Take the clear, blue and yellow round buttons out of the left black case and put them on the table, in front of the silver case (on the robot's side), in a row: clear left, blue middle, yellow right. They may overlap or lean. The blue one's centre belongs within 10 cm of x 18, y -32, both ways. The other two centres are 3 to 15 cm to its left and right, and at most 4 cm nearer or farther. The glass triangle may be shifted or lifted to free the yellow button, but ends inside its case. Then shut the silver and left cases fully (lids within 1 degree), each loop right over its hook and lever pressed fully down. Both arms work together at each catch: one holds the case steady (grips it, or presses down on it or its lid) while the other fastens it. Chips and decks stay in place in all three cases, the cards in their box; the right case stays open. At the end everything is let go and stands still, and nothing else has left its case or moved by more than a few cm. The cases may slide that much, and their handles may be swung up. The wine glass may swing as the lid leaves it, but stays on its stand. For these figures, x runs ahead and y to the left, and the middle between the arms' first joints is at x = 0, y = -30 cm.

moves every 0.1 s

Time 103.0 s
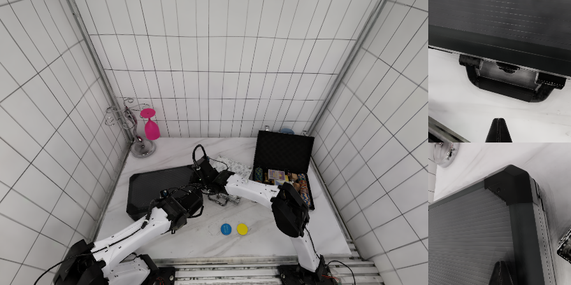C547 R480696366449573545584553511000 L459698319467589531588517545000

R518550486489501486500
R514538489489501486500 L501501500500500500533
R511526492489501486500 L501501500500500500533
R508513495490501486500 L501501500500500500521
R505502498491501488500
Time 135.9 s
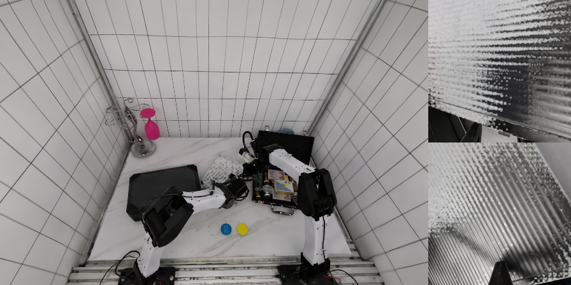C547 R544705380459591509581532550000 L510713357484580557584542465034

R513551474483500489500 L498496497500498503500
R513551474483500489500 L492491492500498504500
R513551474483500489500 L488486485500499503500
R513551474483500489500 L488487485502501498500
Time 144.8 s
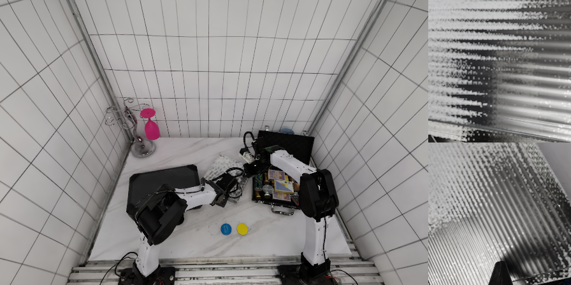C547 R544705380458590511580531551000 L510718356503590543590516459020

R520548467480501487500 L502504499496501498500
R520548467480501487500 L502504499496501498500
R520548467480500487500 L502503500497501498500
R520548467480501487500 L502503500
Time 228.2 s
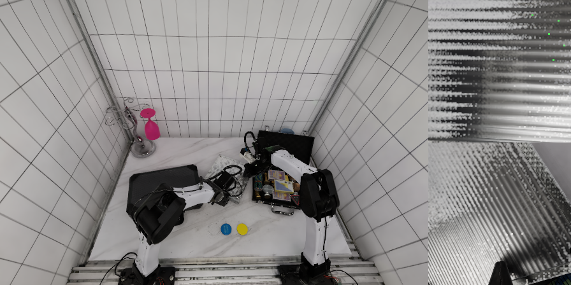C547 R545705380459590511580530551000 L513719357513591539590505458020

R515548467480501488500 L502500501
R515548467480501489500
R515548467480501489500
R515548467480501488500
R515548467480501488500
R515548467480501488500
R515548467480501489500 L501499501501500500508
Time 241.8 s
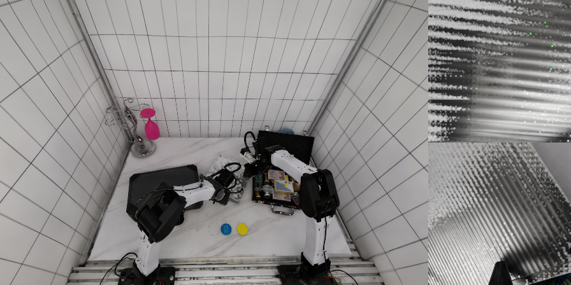C547 R545705380459590511580530551000 L515718356516593533594496465028

R515548467480501489500 L507483507504501496500
R515548467480500489500 L506482508504500496500
R515548467480501489500 L506482508504500496500
R515548467480501489500 L505483508505500496500
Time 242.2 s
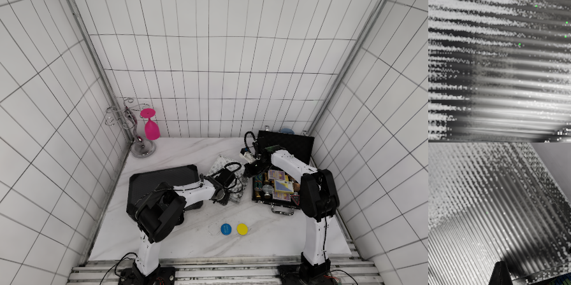C547 R546705380459590511580530551000 L515718356516593532594496465028

R515548467480501489500 L505483508505500496500
R515548467480501489500 L505484508505500496500
R515548467480501489500 L505484508505500496500
R515548467480501489500 L505484508505500496500
R515548467480501489500 L505484508505500496500
R514548467480501489500 L505485508505500496500
R514548467480500489500 L505485508505500496500
R514548467480500489500 L505485508505500496500
R514548467480501489500 L505484508505500496500
R514548467480501489500 L505483508505500496500
R514548467480500489500 L505481508505500496500
R514548467480500489500 L505480507505500496500
R514548467480500489500 L505481507505500497500
R514548467480500489500 L505483507504500497500
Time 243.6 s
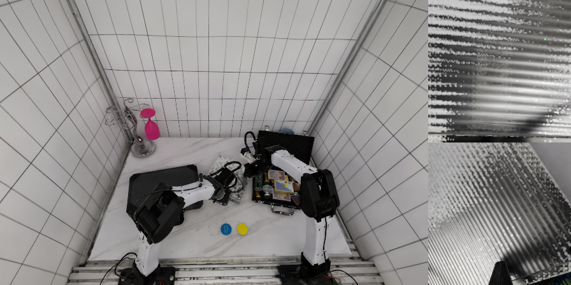C547 R546705380459590511580530551000 L515716356518593533593495465028

R514548467480500489500 L504486507504500497500
R514548467480500489500 L504487508504499497500
R514548467480500489500 L504487508504499497500
R514548467479501489500 L504487508504499497500
R514548467480501489500 L504487508504500497500
R514548467480500489500 L504487508504500497500
R514548467480500489500 L500490507504499497508
R514548467479500489500 L497492507504498497508
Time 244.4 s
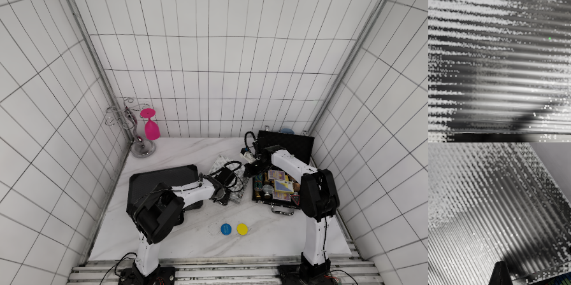C547 R546705380459590511580530551000 L516715355519593532593493464033

R514548467480501489500 L492496507505498498505
R514548466479500489500 L486502507505496500500
R514548466479500489500 L487502507505496500500
R514548466479500489500 L487502507504496501500
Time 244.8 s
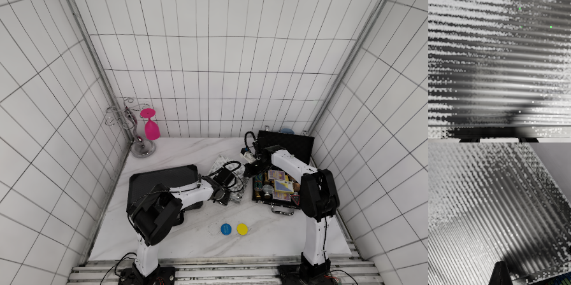C547 R546705380459590511580530551000 L517714355522592534593491463036

R514548466479500489500 L487503507503496502500
R514548467480500489500 L486503507503496502500
R514548467479501489500 L484501504503496502500
R514548466479500489500 L483500501504496502500
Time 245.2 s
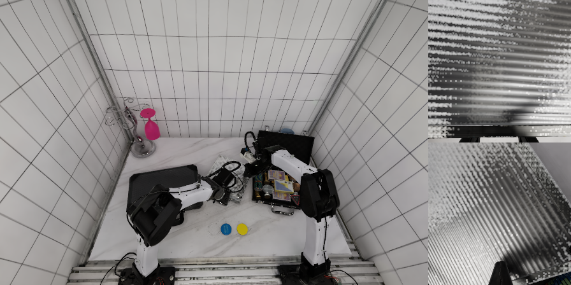C547 R546705380459590511580530551000 L517714355523591534593491463036

R514548467479500489500 L484500499503497503500
R514548467479501489500 L483503498507498503500
R514548467480501489500 L482507498511498504500
R514548466479500489500 L482509496517498504500
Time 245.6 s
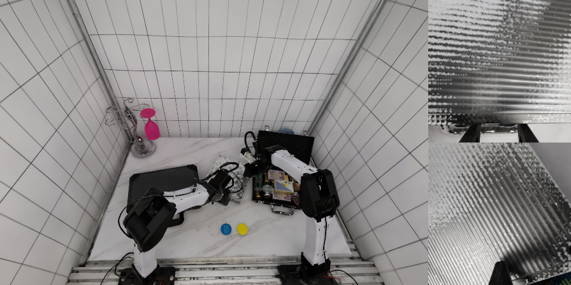C547 R546705380459590511580530551000 L517711355529585543592488462036

R513548467479500489500 L481512494520499505500
R514548466479500489500 L477516494522498507500
R514548467480501489500 L474518497522497508500
R514548467480501489500 L474517501516496509500
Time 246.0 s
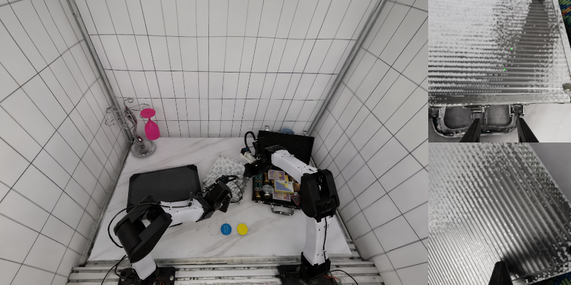C547 R546705380459590511580530551000 L518711352536572559589492456036

R514548467479500489500 L475514504509495510500
R514548466479500489500 L476513505504494510500
R514548466479501489500 L474518501501494512500
R514548466479500489500 L472523497498494513500
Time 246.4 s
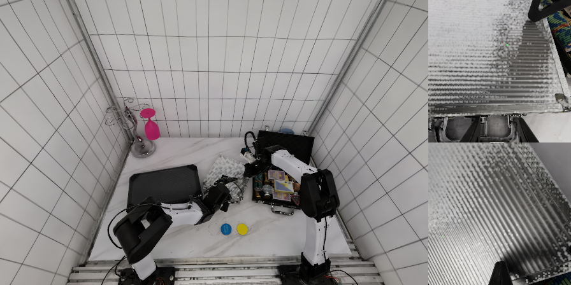C547 R546705380459590511580530551000 L519708354538566565589493456036

R514548467480500489500 L471525496497494514500
R513548467480500489500 L473525495496495513500
R514548466479500489500 L478521495496496511500
R514548467480501489500 L484517495496497509500
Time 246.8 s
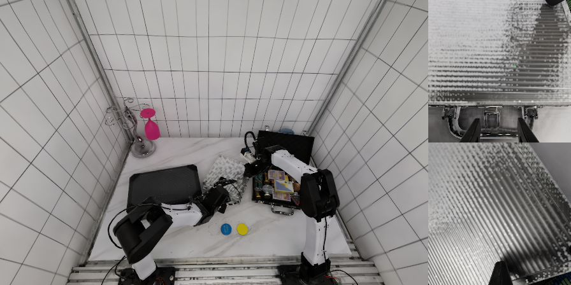C547 R546705380459590511580530551000 L514711354530569566591500459036

R514548466479501489500 L489513496497498506500
R513548466479500489500 L494509497497499503500
R514548466479500489500 L497507498
R514548466480501489500 L499505499
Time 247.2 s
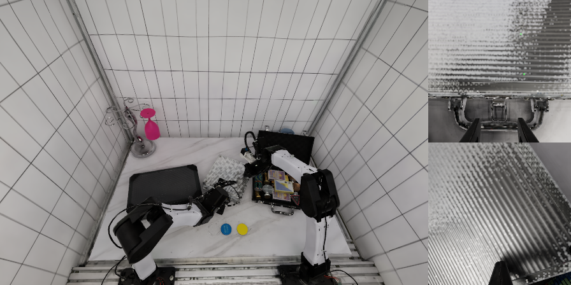C547 R546705380459590511580530551000 L512713353526571565592503460036

R513548467480500489500 L500503500
R513548466479500489500
R514548466479501489500
R514547467480501489500
R514548467480500489500 L502500500
R514548466479500489500 L502500500
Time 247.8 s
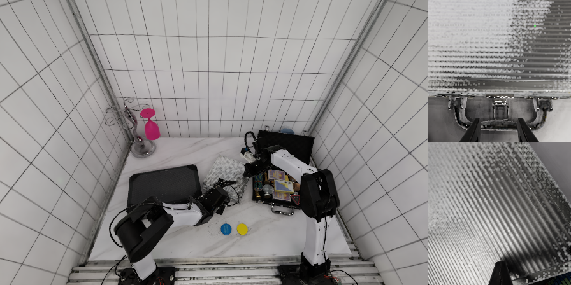C547 R546705380459590511580530551000 L512714353526572565592503460036

R514548466479500489500 L502500500
R514548467479501489500 L502499500
R514548467479501489500 L502499500
R514548466479500489500 L501499501
R514548467480500489500 L501498501
R514548466479500489500
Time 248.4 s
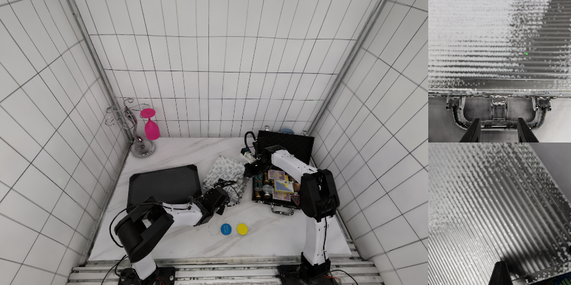C547 R546705380459590511580530551000 L512714352526572564591503460036

R514548467479501489500 L502498501499495498464
R514548467479501489500 L503498501498490497464
R514548467480500489500 L504498501496484496486
R514548467480500489500 L504496502495479495500
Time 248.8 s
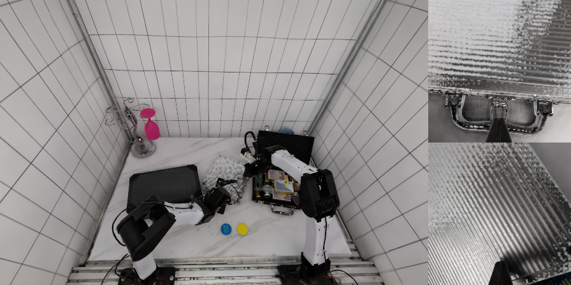C547 R546705380459590511580530551000 L513715353523573564595498468000

R514548466479500489500 L504496501494476495500
R514548466479500489500 L501497500494474495500
R514548466479501489500 L498499498493473496500
R514548467479501489500 L496500497493472496500
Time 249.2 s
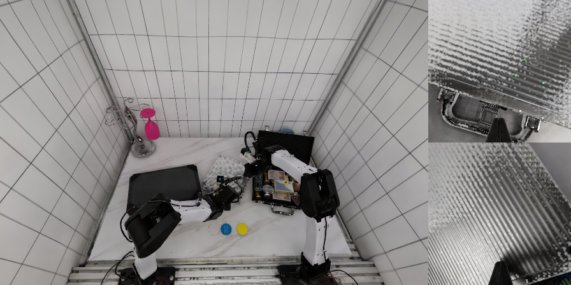C547 R546705380459590511580530551000 L516714354515576564599489491000

R514548467479500489500 L495500497492472497500
R514548467479500489500 L495500497492472497500
R514548466479500489500 L495500496492472497500
R514548467480501489500 L494500494492473497500
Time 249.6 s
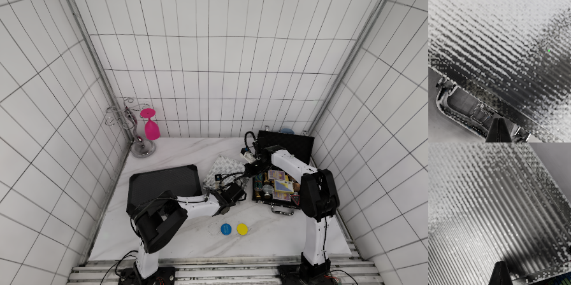C547 R546705380459590511580530551000 L518713354505580560597481517000

R514548466480500489500 L493501493492473498500
R514548467479500489500 L493501493492473498500
R514548466479500489500 L493501493492473499500
R513548467480500489500 L492501493492473499500
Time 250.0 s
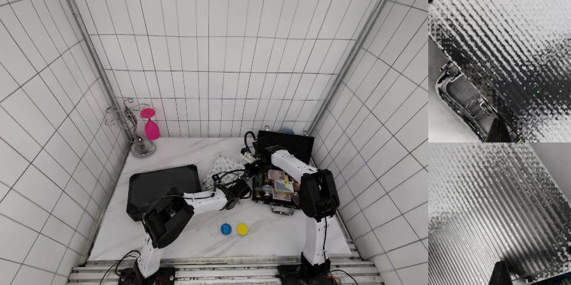C547 R546705380459590511580530551000 L520714355496585553587477543000

R514548467480501489500 L493504493492475500500
R514548467480501489500 L494506493493478500500
R514548466479500489500 L496507493494481500500
R514548466479500489500 L497507494494483499500
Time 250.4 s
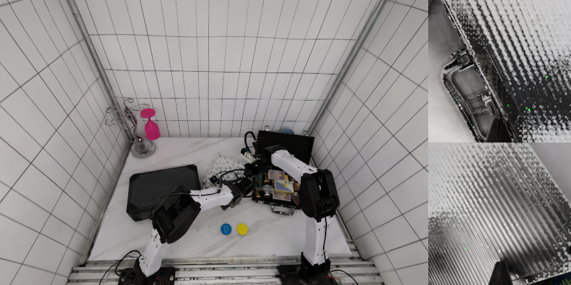C547 R546705380459590511580530551000 L520716355489588547575477562000

R514548466479500489500 L498506496494484498500
R514548466480501489500 L499506496494484498500
R514548467480501489500 L499503496495489500500
R514548466479500489500 L498503495496493501500
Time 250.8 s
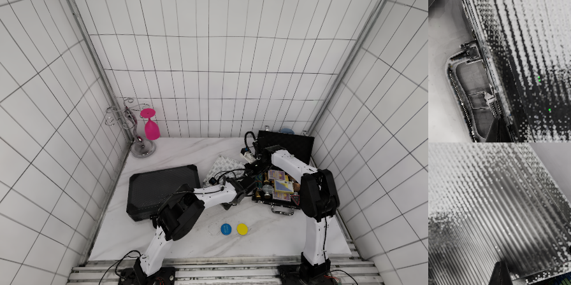C547 R546705380459590511580530551000 L521717355485590542566477572000

R514548467479500489500 L498503494497497501500
R514548466479500489500 L498503495497499501500
R514548466479500489500 L499503495
R514548467479500489500 L499503495
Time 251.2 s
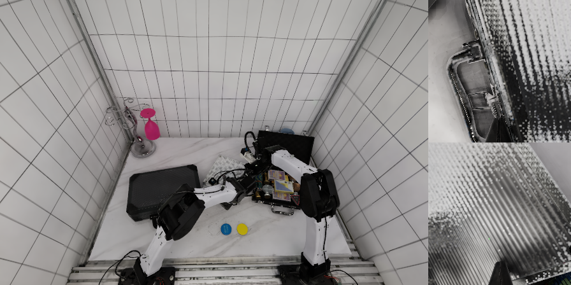C547 R546705380459590511580530551000 L521717355485590542564477573000

R514548467479501489500 L499503495
R513548466480500489500 L499502495
R513548466479500489500 L499502496
R514548467479501489500 L498502496
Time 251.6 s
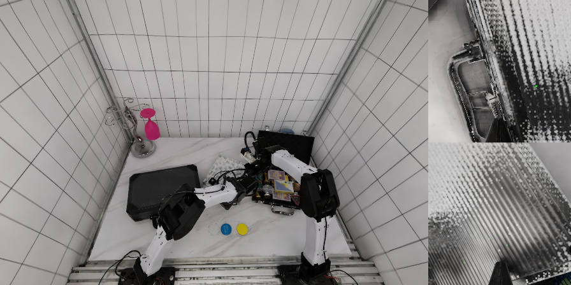C547 R546705380459590511580530551000 L520717355485590541564477574000

R514548467479501489500 L498502497
R514548466479500489500 L498502497
R514548467479500489500 L499502498
R514548467480501489500
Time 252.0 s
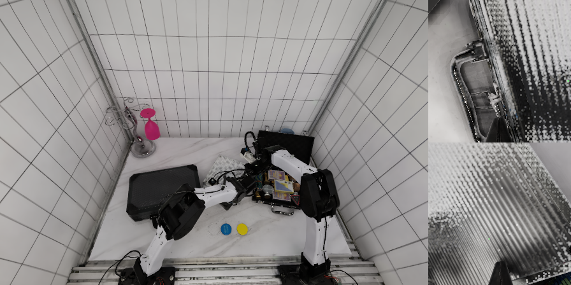C547 R546705380459590511580530551000 L520717354484590540564479574000

R514548466479501489500
R514548466479500489500
R514548467479500489500
R514548466479500489500 L499504499
R514548467480501489500 L499506499
R514548466479501489500 L499506498
R514548467479500489500 L499509499
R513548467480500489500 L500511500
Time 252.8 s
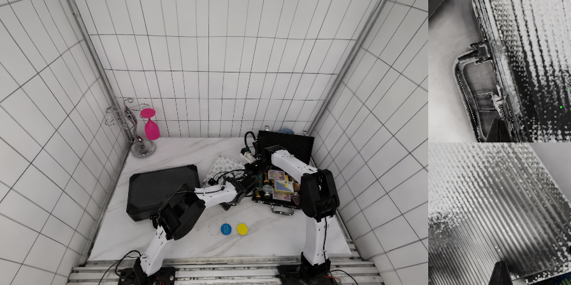C547 R546705380459590511580530551000 L519718354483590540564480574000

R514548466479500489500 L501510500
R514548467479501489500 L502509500
R514548466479501489500 L503507500
R514548466479500489500 L504507499
R514548466479500489500 L503507499
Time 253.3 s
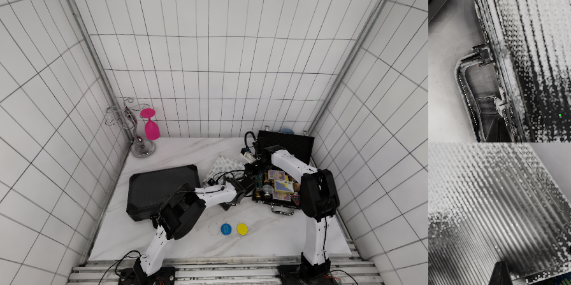C547 R546705380459590511580530551000 L519718354482590540564480574000

R514548467479501489500 L503507499
R514548467479501489500 L503506499
R514548467480500489500 L504506499
R514548466479500489500 L504505499
R514548466479500489500 L504503498502502497500
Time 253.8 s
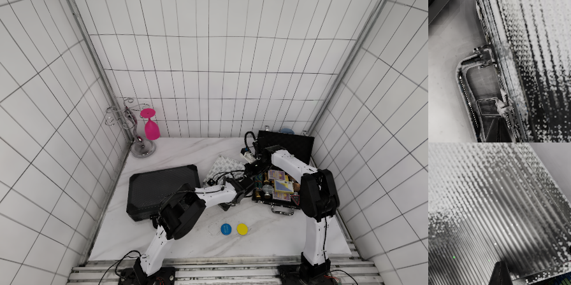C547 R546705380459590511580530551000 L518719354482590540564480574000

R514548466479500489500 L504501497505503495500
R514548466479500489500 L505498497508505492500
R514548466479501489500 L506495497510507490500
R514548467479500489500 L507491500509506492500
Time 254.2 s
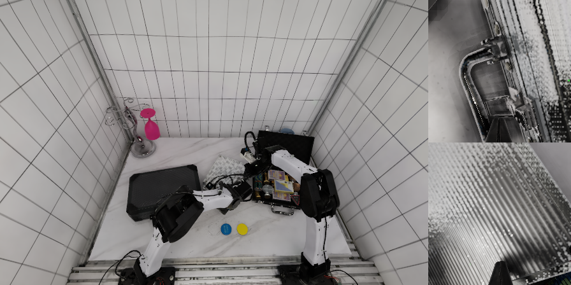C547 R546705380459590511580530551000 L518721352488589545565472571000

R514548467479500489500 L507486504507504494500
R514548466479501489500 L506486504504503497500
R514548467480501489500 L505486503504503497500
R514548467480500489500 L505487503504502497500
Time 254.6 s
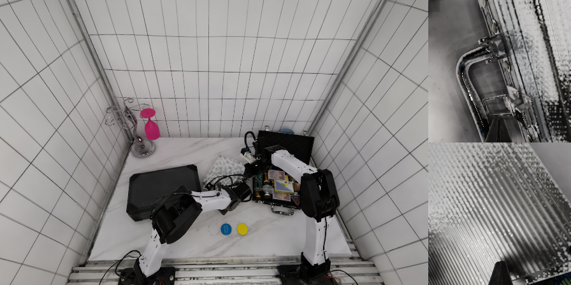C547 R546705380459590511580530551000 L518721352491588546566471569000

R514548467479500489500 L504487503504502497500
R514548466479500489500 L504487503503501498500
R514548466480501489500 L503487503503501498500
R514548467480500489500 L502488503503500499500
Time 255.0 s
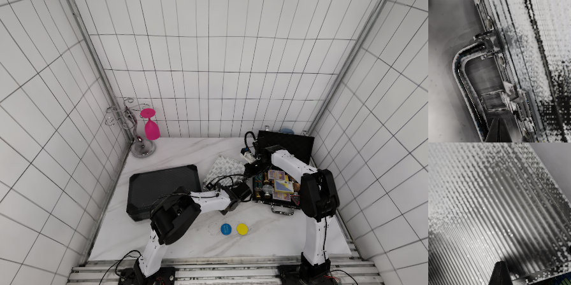C547 R546705380459590511580530551000 L519720352493588547566469568000

R514548467479500489500 L501490504
R514548467479500489500 L499495504
R514548467480501489500 L499498503
R514548467480501489500 L499498504
R514548466479500489500 L499498504
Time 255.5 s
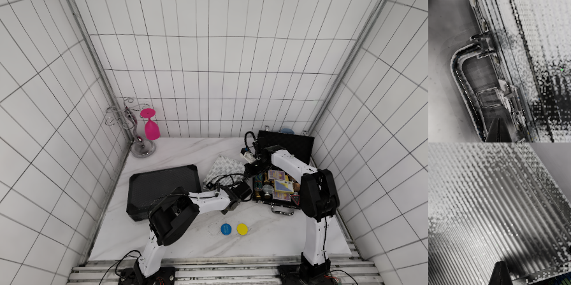C547 R546705380459590511580530551000 L520718352494587548566467567000

R514548467479500489500 L500498504
R514548467480501489500 L499499503
R514548466480501489500
R513548467480500489500
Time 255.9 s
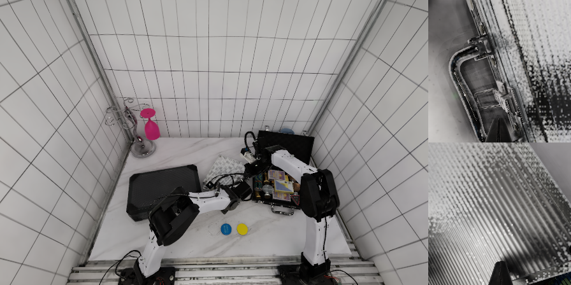C547 R546705380459590511580530551000 L520718353494587549566467567000

R514548466479500489500
R514548467479501489500 L500503501
R514548467479501489500 L500505500
R514548467480500489500 L500508500
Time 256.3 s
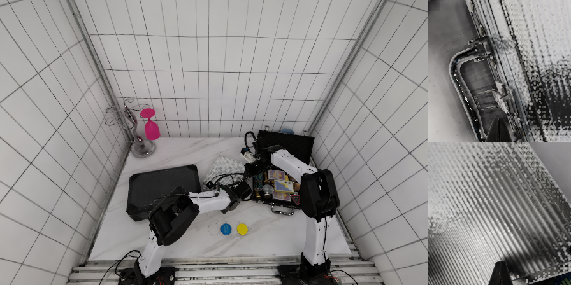C547 R546705380459590511580530551000 L519718353493587550566467567000

R514548466479500489500 L499510500
R514548466479501489500 L499510499
R514548467479501489500 L500510499
R514548466479500489500 L500510499
R514548467479500489500 L500510499
R514548467479501489500 L500510499
R514548466479501489500 L499510499
R514548466479500489500 L500510499
R514548466479500489500 L500509499
R514548467480500489500 L500508499
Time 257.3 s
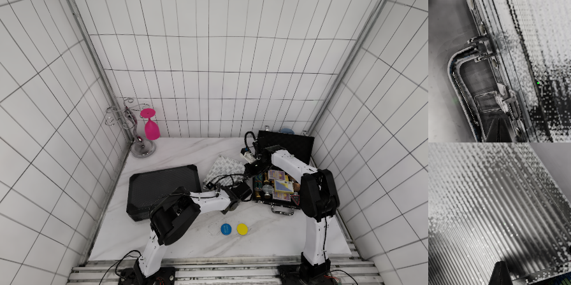C547 R546705380459590511580530551000 L519720353493586550566467567000

R514548466479501489500 L500504499
R514548467479501489500 L500501498
R514548467479500489500 L500501498
R514548467480500489500 L500501498
R514548467480501489500 L500501498
R514548466479501489500 L500501498
R514548467479500489500 L500501498
R514548467480500489500 L500501498
R514548467480501489500
R514548466479501489500
R514548466479500489500
R514548467479500489500
R514548467480500489500
R514548467479501489500 L498501500
R514548467479500489500 L497501501
R514548466479500489500 L496501503
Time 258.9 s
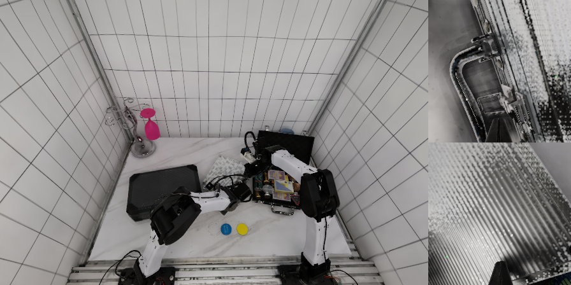C547 R546705380459590511580530551000 L519721353493587549566468568000

R514548467479501489500 L496499504
R513548467480500489500 L495497506
R514548467480500489500 L495497507
R514548467479501489500 L495496506
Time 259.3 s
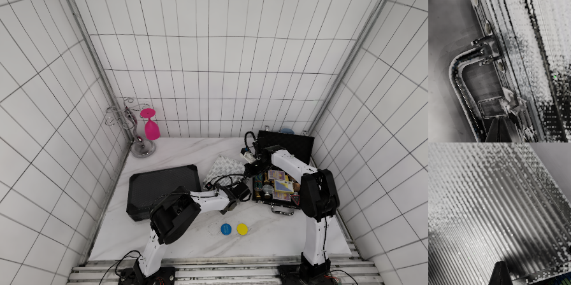C547 R546705380459590511580530551000 L519721353494587548566467567000

R514548466479500489500 L495496505
R513548466479500489500 L495496504
R514548467479500489500 L495496504
R514548467479501489500 L495496504
R514548466479500489500 L495496503
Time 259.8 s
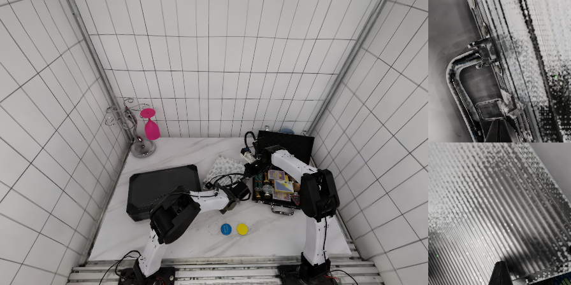C547 R546705380459590511580530551000 L519721354494587548566467567000

R514548466479500489500 L495496503
R514548467479501489500 L495496502
R514548467479501489500 L495496502
R514548467480500489500 L496496503
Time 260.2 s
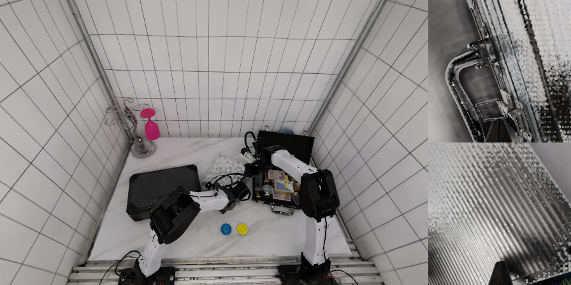C547 R546705380459590511580530551000 L519721354495587548567467567000

R514548466479500489500 L497496503
R514548466479501489500 L497496503
R514548466479501489500 L497496503
R514548466479500489500 L497496503
R514548466479500489500 L497496503
R514548466479501489500 L497497503
R514548467480501489500 L497497502
R514548467479500489500 L497498502
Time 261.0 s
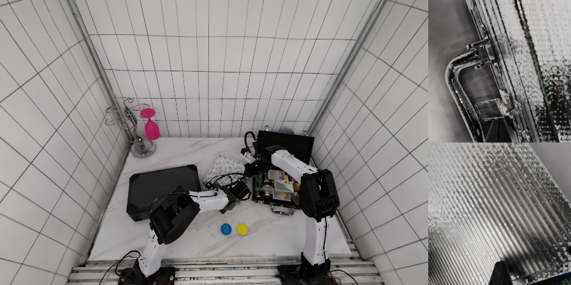C547 R546705380459590511580530551000 L519721354495587549566467567000

R514548466479500489500 L497498502
R514548467480501489500 L497498502
R514548467479500489500 L497499502
R514548466479501489500 L497499502
R514548466479500489500 L497499502
R514548467480500489500 L498499502
R514548466480501489500 L498499501
R514548466479501489500
R514548466479501489500
R514548467479501489500 L499499502
R514548466479500488500 L500498503
R514548466479500488500 L500496503
R515548466479501488500 L501496503
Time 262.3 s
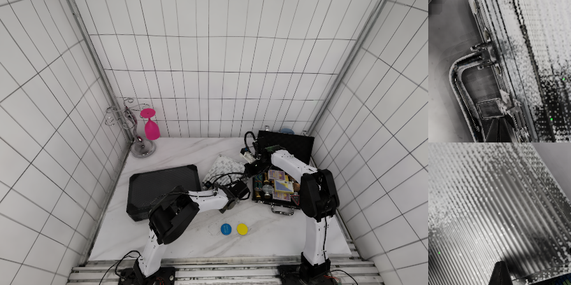C547 R545705380458590511580530551000 L517720355493587549566467567000

R515548466479501488500 L502496503
R515548466479501488500 L504496502
R515548466479501488500 L505498501
R515548466479501488500 L507499500499502497500
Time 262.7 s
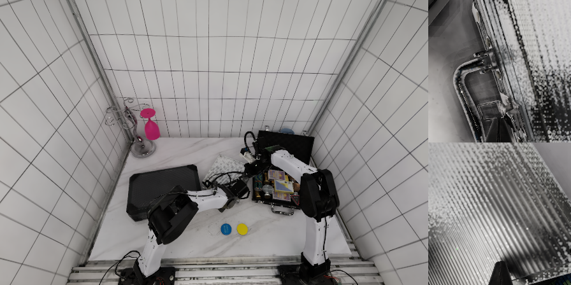C547 R545705380458590511580530551000 L516719355492586550566467567000

R515548466479501488500 L507499500499501497500
R515548466479501488500 L507499500499501497500
R516548466479501488500 L508499500499501497500
R515548466479501488500 L507499500499501497500
R515548466479501488500 L507499500499501497500
R515548466479501488500 L507499500499501497500
R515548466479501488500 L507499500499501497500
